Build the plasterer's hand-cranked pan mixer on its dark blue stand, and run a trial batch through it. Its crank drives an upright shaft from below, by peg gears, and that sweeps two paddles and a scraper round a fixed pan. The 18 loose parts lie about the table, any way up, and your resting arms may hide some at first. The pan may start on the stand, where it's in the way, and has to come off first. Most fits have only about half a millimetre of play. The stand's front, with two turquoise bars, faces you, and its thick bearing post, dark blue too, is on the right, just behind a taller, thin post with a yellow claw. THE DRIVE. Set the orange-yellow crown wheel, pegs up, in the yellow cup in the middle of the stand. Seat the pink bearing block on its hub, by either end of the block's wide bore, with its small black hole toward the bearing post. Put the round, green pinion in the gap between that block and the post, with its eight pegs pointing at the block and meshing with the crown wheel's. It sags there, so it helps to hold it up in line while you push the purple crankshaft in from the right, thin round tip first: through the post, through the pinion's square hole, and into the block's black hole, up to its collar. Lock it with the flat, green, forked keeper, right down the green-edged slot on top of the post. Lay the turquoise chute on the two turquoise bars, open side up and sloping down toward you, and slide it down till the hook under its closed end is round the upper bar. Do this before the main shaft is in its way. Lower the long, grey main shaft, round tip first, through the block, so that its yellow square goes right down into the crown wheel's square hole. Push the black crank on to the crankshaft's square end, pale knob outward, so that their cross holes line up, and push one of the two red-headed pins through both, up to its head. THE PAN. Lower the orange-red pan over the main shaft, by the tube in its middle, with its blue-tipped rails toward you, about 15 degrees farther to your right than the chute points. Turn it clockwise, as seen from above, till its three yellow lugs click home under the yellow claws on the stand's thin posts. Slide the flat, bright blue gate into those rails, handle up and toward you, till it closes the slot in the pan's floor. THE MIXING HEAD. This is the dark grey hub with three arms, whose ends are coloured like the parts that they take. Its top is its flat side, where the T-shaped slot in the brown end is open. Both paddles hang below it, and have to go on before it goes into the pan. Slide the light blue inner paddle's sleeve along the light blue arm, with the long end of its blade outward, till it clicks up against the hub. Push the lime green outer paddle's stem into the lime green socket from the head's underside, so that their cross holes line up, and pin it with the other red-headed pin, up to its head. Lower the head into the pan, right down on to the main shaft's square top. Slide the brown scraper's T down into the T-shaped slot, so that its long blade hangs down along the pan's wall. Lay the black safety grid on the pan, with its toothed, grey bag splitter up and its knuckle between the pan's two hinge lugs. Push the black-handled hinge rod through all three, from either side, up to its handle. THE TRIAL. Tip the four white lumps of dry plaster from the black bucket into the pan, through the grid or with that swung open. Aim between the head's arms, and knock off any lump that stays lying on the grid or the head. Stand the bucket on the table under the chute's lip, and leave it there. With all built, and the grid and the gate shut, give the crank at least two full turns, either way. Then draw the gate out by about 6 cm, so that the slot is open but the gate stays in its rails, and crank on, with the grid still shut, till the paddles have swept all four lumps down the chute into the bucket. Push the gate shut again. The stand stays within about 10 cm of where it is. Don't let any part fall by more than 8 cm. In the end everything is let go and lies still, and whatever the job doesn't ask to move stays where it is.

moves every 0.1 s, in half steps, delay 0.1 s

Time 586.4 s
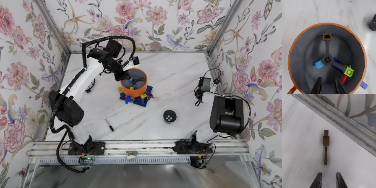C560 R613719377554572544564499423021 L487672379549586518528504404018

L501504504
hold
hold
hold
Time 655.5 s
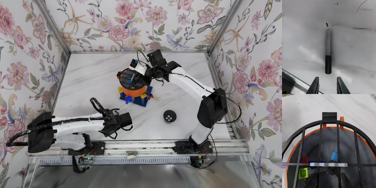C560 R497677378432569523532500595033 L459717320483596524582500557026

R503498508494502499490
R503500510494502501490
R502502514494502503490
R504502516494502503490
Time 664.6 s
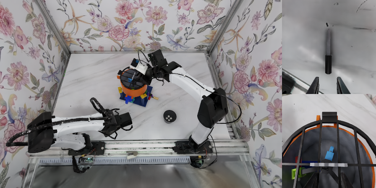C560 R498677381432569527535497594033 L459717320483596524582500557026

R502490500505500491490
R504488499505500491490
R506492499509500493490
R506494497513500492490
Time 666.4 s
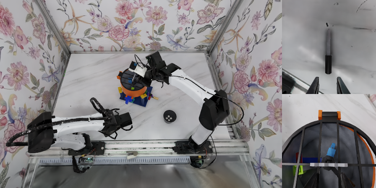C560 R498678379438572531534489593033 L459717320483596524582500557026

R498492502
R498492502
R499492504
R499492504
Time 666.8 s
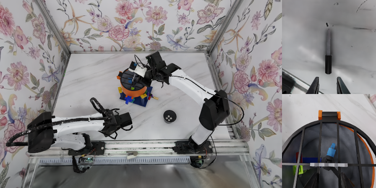C560 R498678379438572531534488593033 L459717320483596524582500557026

R499494504
R499494504
R499494504
R499494504
R499494504
R499494504
R499494504
R499494504
R499494504
R499494504
R498494502
R499496504498500502490
R499500504495498505490
R499502506493498505490
R494504503491496507490
R494508503487494510490
R492510503483494510490
R490512501481496511490
R490512501481496509490
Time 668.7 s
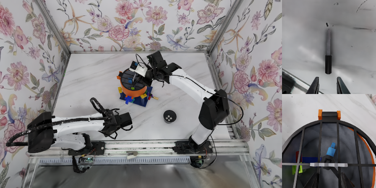C560 R499678379436571528532492594033 L459717320483596524582500557026

R490508499483498508490
R490506499487498506490
R492506497489500506490
R492504497489500506490
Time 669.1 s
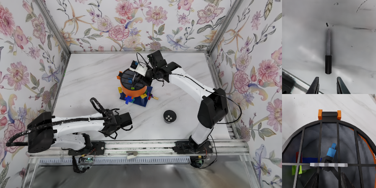C560 R498679379434571526532495595033 L459717320483596524582500557026

R492504499489500506490
R494504499491500505490
R496502497492498503490
hold
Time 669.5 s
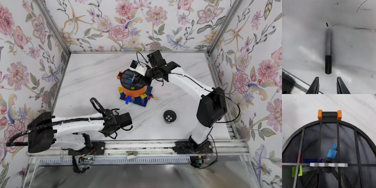C560 R498680379433571523532499595033 L459717320483596524582500557026

hold
hold
hold
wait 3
L500516502502500500512
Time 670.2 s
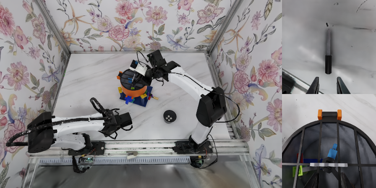C560 R498680379433571522532500595033 L459717320483596524582500557026

L500530502504502501512
L497544506504502501507
L498546512
L501540520508500497500
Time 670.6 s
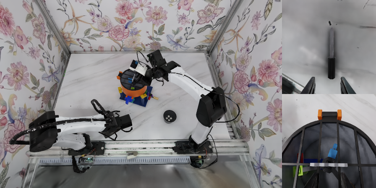C560 R498680379433571522532500595033 L457722319481596523582503556038

L503536522508500497500
L505522522508500497500
L506510517508502497500
L506502515506502497500
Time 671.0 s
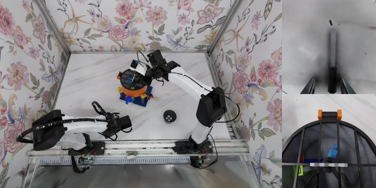C560 R498680379433571522532501595033 L457727320482596523582502557038

L502500512
L497500510
L497500508
L497500508
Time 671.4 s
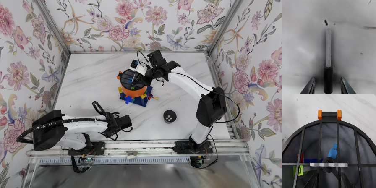C560 R498680379433571522532501595033 L458727321483596524582500557038

L497500506
L499500504
hold
hold
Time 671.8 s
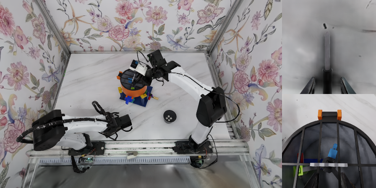C560 R498680379433571522532501595033 L458727322483595526583500556038

hold
L500500498500500500462
L500500498500500500462
L500500498500500500483
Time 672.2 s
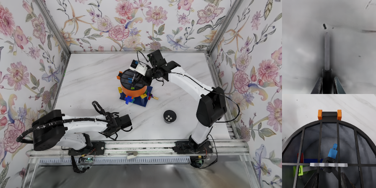C560 R498680379433571522532501595033 L458727322483595526583500556014

L500500500500500500490
L500500500500500500490
L500500500500500500490
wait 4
L502496500492504499490
L504492501482510498490
L513480504465520493490
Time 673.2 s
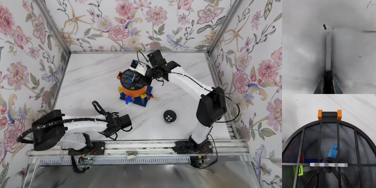C560 R498680379433571522532501595033 L457727322483595525583500556012

L523468503450530484490
L536448509443544469490
L541438509440556458490
L542424515450566444490
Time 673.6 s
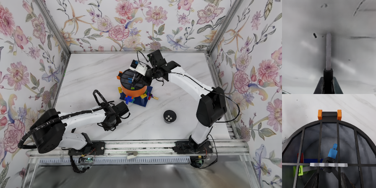C560 R498680379433571522532501595033 L459722327492599508587503549012

L545414520459570431490
L543400533477570420490
L542390545491570414490
L536378556513566412490
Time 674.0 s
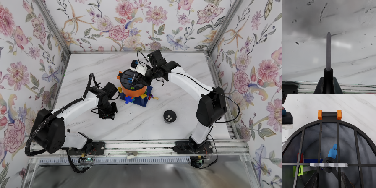C560 R498680379433571522532501595033 L461710335520598491595483528012

L533370566526562410490
L525370569541554416490
L520372574548548421490
L521388568548540433490
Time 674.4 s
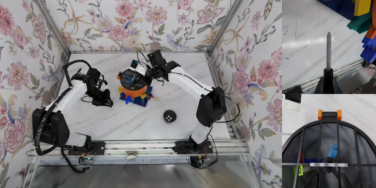C560 R498680379433571522532501595033 L461695348551586494586449503012

L521402566545532444490
L529426555533524457490
L533442550524516469490
L534456546517510476490
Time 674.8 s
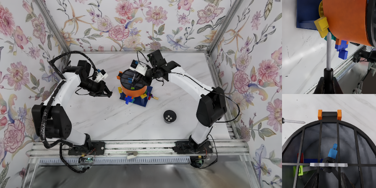C560 R498680379433571522532501595033 L461685358567575500574434484012

L532462542514508480490
L526464531512506480490
L525464523512504482490
L524464515512504482490
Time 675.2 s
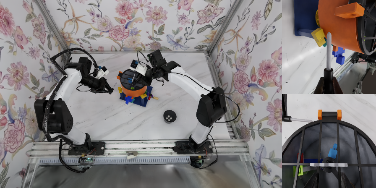C560 R498680379433571522532501595033 L462685362568573499572433482012

L522464515512504482490
L522464515512504482490
L522464515512504482490
L520470514510504485490
L515478508507504489490
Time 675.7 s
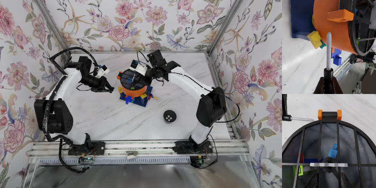C560 R498680379433571522532501595033 L463682363571571501569431480012

L509488505503502494490
L504494501
hold
hold
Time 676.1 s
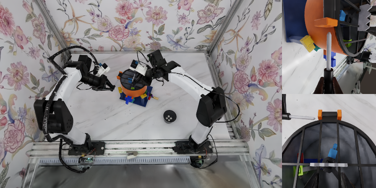C560 R498680379433571522532501595033 L465680364574568502566429477012

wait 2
L498502502502498500490
L498502502504496499490
L499502504506494499490
L498504500504492497490
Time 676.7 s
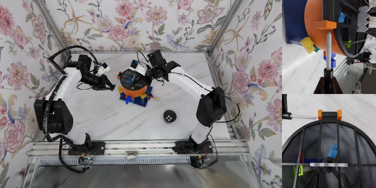C560 R498680379433571522532501595033 L465680365574567503566429476012

L497504496504492497490
L497498494504492497490
L497494494504494497490
L497496492502494498490
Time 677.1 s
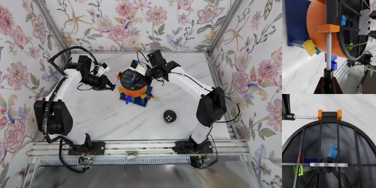C560 R498680379433571522532501595033 L465681366574567506566429476012

L497498492
L497498492
L497498494
L499498496
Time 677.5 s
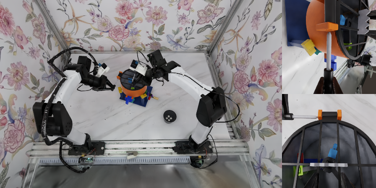C560 R498680379433571522532501595033 L465680365574566507566429476012

hold
hold
hold
hold
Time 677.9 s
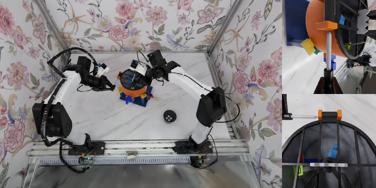C560 R498680379433571522532501595033 L465680365575566508566428477012

hold
L498498502
L497496504
L499496508
L499496510
L502496514
L502496516
L503496520
L503496522
L505498524
L505500524
L505500524
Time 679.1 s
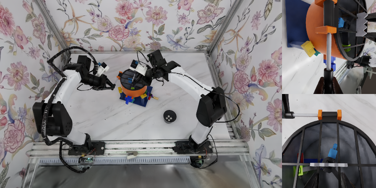C560 R498680379433571522532501595033 L465680366575566508566428477012

L505500524
L505498522
L505498520
L504498518
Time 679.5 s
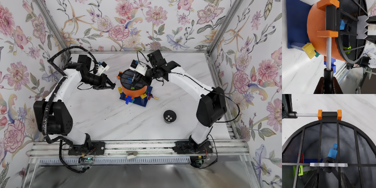C560 R498680379433571522532501595033 L465680368575566508566428478012

L504498516
L504498516
L504498516
L502498514
L501500508
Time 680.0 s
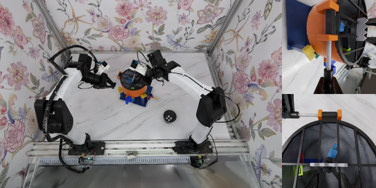C560 R498680379433571522532501595033 L466680369575566507566428478012

L499500506
L499500506
L499500506
L499500504
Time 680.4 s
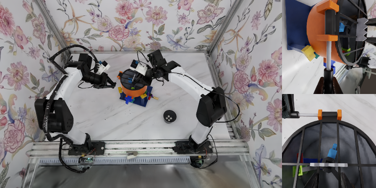C560 R498680379433571522532500595033 L466680369575566507566428478012

L499500504
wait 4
L501500508
L504500512
L504500518
L505500520
L505500522
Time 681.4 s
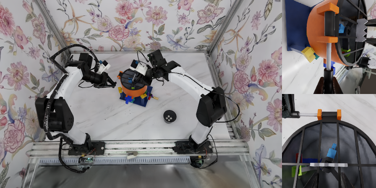C560 R498680380433571523532500595033 L466680370575566506566428478012

L507500525
L507500523
L505500520
L504498516
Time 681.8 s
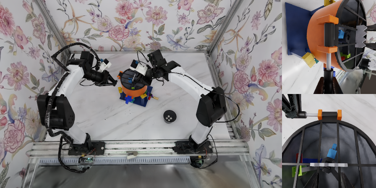C560 R498680380433571523532500595033 L467680373575566507565428477012

L504498516
L504498514
L504498514
L504498514
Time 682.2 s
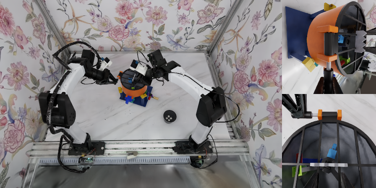C560 R498680380433571523532500595033 L468680376575566507565428477012

L504498516
L504498516
L504498516
L504498516
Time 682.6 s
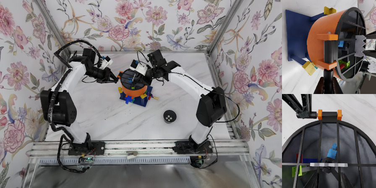C560 R498680380433571523532500595033 L469680378575566507565428477012

L504498516
L504498512
L504498512
L504498512
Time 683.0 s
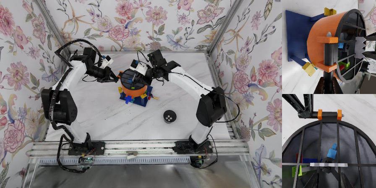C560 R498680380433571523532500595033 L469680379575566506566428478012

L504498512
L502498512
L502498512
L504498512
L504498512
R498500498500500500514 L499498508504498501514
R500500498500500500510 L497498506504498501510
R500500498500500500508 L497498504504498501508
R505500509504504497500 L495502493
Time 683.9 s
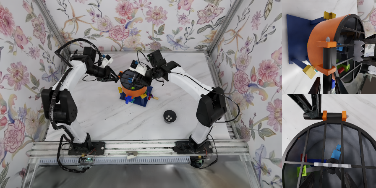C560 R497679378432570520530503595042 L469679381575566509565428476022

R508500515506506497500 L494504485494498503500
R508500515506506497500 L496504482492498503500
R510488515506506497500 L487496479492500503500
R512476515506506497500 L479488477492500503500
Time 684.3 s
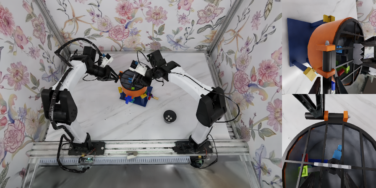C560 R497679378432570519530503595042 L469679382575565510565429474022

R519462510506506497500 L468478474492500503500
R527456505506506497500 L460472471490500503500
R530464500504504497500 L470482470488502502500
R531470502504506497500 L483494466488504502500
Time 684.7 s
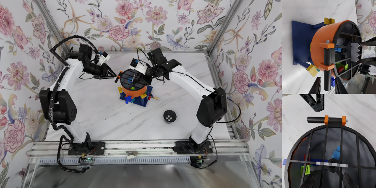C560 R498675378432570520530502595042 L465675383575565512566430474022

R527478505 L495506464486504500500
R525480503 L498508468486504500500
R523480503 L498508470486502500500
R519480506 L498508472486502500500
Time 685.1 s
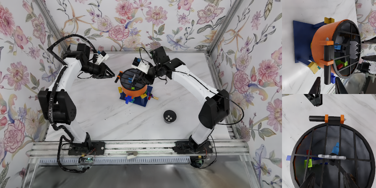C560 R501673377432571521531501595042 L464674382574566512566430473022

R515484508 L499506476488502500500
R511486509 L500506482490500499500
R511490509 L498504488494500499500
R509490509 L499502492
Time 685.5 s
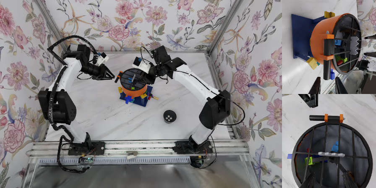C560 R502672377433571521531501595042 L464674379574567508566429476022

R509490509 L499502496
R507490507 L501502496
R504492503
R502494502
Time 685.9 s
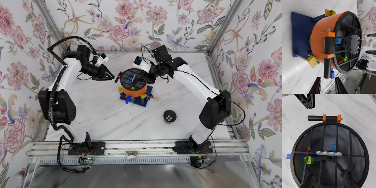C560 R503671377433571522532501595042 L464675378574567507566429477022

hold
R503502504 L500496502
R502504502 L500496502
hold
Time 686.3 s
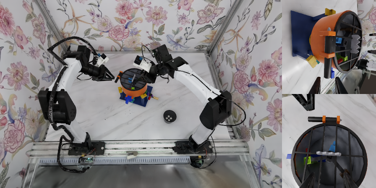C560 R503670378433570523532500595042 L464675378575566507566428477022

hold
hold
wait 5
R518494500498504498488 L505480491508504497540
R536488501496508497488 L510464481513508494540
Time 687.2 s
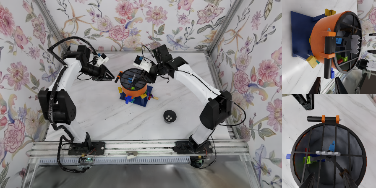C560 R503670378433571523533500595039 L464675378575566507566428477031

R578488512491524493494 L537442475531520488540
R610488522489538489500 L563428470544530484533
R641498526484556488500 L599434469558544482524
R654516524478566485500 L623442472566552483508
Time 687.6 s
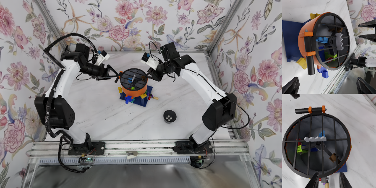C560 R515668381439573530545501589030 L469666375579561511559430460089

R661536513474574483500 L640460475572554482500
R664552505470578484500 L647472483577554484500
R667558494468582484500 L651488482577548484500
R666556488470584486500 L653494486576542482500
